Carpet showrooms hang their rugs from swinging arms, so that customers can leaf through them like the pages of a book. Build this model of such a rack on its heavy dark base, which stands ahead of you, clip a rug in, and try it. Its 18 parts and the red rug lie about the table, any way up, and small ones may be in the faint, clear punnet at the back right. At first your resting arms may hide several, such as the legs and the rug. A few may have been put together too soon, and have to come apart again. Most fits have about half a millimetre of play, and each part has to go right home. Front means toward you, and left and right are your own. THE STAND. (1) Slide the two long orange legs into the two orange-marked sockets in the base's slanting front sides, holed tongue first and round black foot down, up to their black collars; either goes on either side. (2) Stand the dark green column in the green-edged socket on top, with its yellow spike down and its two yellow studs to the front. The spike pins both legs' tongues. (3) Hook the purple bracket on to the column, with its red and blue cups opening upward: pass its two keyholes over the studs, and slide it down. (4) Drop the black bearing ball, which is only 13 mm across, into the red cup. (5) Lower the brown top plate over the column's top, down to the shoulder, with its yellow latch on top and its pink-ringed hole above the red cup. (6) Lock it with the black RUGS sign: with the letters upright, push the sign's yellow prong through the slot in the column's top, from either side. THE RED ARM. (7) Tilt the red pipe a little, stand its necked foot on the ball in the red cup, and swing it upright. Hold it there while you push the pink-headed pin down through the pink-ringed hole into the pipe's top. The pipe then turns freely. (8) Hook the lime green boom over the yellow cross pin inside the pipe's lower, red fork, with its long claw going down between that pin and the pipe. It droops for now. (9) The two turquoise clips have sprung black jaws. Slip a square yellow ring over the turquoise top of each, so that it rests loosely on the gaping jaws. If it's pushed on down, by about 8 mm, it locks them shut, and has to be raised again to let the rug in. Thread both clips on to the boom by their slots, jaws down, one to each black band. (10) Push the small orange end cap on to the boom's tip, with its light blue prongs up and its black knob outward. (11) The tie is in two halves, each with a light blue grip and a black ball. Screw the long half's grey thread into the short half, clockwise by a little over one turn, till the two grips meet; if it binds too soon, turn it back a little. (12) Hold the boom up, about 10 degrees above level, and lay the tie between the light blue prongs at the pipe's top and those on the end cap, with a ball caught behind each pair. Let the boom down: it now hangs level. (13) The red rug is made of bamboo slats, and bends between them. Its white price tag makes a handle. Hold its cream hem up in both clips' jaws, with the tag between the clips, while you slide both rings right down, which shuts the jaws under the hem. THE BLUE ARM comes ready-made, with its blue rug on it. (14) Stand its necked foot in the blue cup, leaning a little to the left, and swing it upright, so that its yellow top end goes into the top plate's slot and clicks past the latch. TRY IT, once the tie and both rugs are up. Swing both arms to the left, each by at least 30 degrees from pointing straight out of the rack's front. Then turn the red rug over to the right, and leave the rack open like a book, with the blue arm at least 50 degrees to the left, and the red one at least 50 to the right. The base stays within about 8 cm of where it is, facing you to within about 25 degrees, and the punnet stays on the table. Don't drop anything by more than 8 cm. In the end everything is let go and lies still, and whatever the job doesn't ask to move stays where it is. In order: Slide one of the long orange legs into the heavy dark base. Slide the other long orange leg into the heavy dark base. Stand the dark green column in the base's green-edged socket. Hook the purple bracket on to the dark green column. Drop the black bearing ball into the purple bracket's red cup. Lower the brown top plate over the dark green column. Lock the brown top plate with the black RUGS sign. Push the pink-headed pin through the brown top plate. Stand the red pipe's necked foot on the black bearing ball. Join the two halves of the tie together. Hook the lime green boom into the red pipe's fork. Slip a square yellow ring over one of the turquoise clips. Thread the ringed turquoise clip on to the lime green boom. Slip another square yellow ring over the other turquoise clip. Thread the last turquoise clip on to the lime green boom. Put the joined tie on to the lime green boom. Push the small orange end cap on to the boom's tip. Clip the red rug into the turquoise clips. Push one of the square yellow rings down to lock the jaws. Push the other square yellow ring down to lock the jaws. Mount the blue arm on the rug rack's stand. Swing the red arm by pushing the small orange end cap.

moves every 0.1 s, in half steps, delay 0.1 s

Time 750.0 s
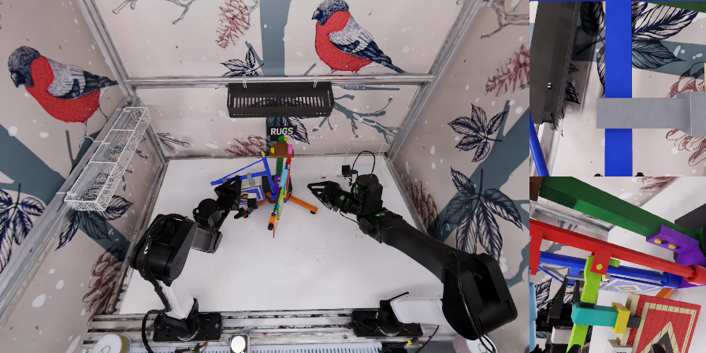C549 R536660374425528560546587516037 L474665390539488591518598506014

L494496504496502505490
L497496503
L498500499
L497502497
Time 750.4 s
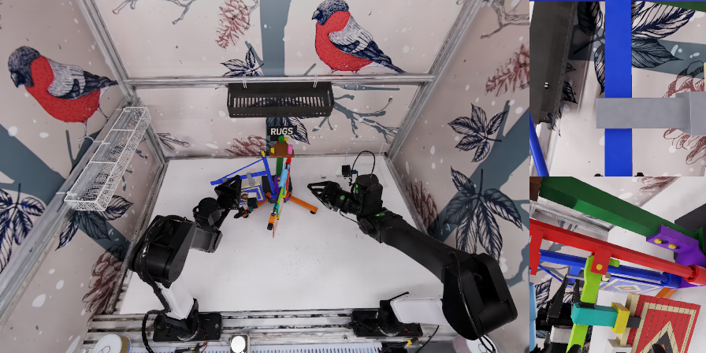C549 R536660374425528560546587516037 L474665390539489591518598504014

L497504497
L497506497
L497510497
L497512497
L497512497
L497512497
L497512497
L497512497
L497512497
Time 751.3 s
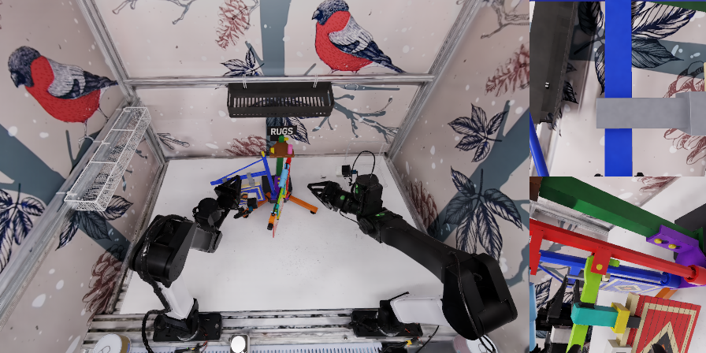C549 R536660374425528560546587516037 L474665390540489591517598504014

L499508497
L500500500500500500490
hold
hold
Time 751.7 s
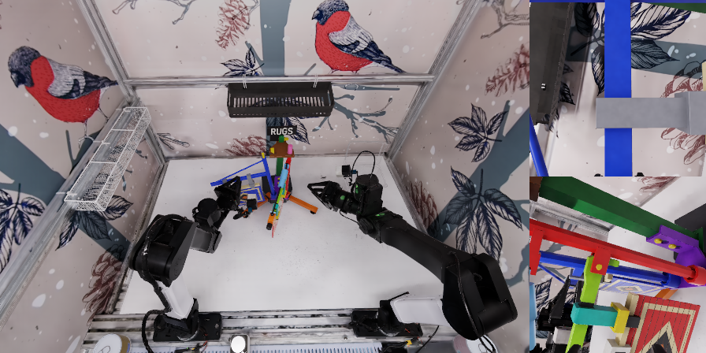C549 R536660374425528560546587516037 L474666390540490591517599504014

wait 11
L501496503499500502490
L505494504499502506490
L508492506499504508490
L512488508497504512490
L514486508498506514490
L514484508498506514490
L510490507499504513490
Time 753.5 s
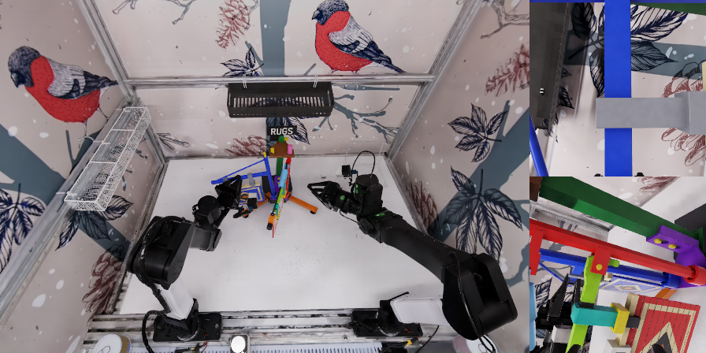C549 R536660374425528560546587516037 L475665390542492590514599502014

L509494504499504508490
L505496502499502506490
L503494503
L503494503
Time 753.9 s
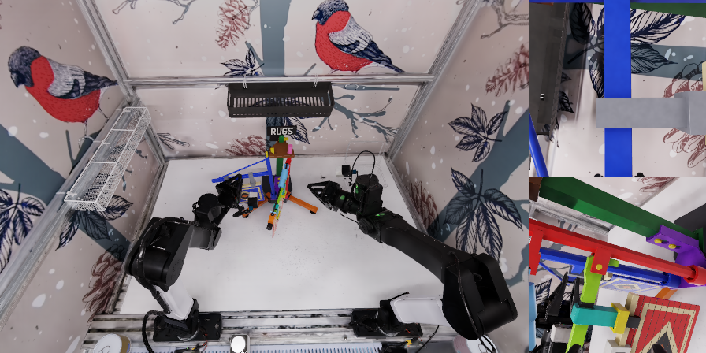C549 R536660374425528560546587516037 L476665391543493590512599502014

L503494503
L504496502
hold
hold
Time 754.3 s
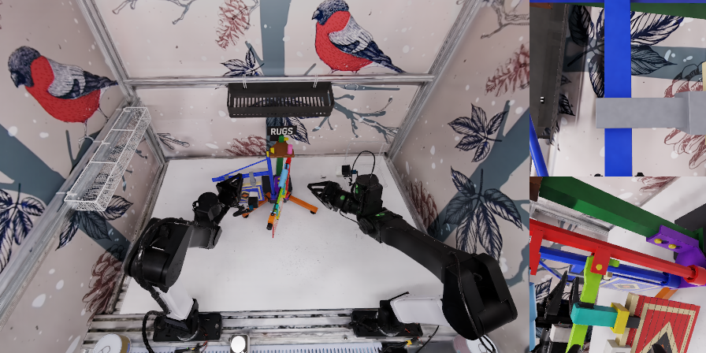C549 R536660374425528560546587516037 L476664391544494590510599502014

hold
hold
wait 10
L504496502498500504490
L508494501496502505490
